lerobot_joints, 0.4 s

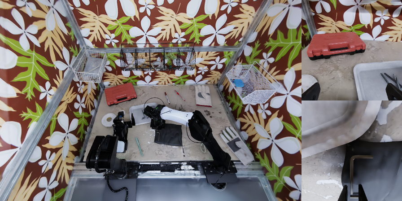R joints 53 136 113 -67 -1 62, 275 58 26, -1 -1 -100, -18 -98 1, 13. L joints -5 85 8 67 -6 -3, 345 290 125, 98 1 -18, 2 -100 3, 94. Camera -118 114 892, 61 -1 -79, -5 -100 -2
{"right_j1.pos": 52.6, "right_j2.pos": 135.7, "right_j3.pos": 112.5, "right_j4.pos": -66.9, "right_j5.pos": -0.8, "right_j6.pos": 62.2, "right_grip.pos": 14, "left_j1.pos": -4.5, "left_j2.pos": 84.7, "left_j3.pos": 8.0, "left_j4.pos": 67.1, "left_j5.pos": -6.2, "left_j6.pos": -2.7, "left_grip.pos": 100}

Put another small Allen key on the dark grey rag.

{"right_j1.pos": 52.3, "right_j2.pos": 130.5, "right_j3.pos": 111.8, "right_j4.pos": -67.5, "right_j5.pos": -0.6, "right_j6.pos": 62.0, "right_grip.pos": 14, "left_j1.pos": -4.5, "left_j2.pos": 84.7, "left_j3.pos": 8.0, "left_j4.pos": 67.1, "left_j5.pos": -6.2, "left_j6.pos": -2.7, "left_grip.pos": 100}
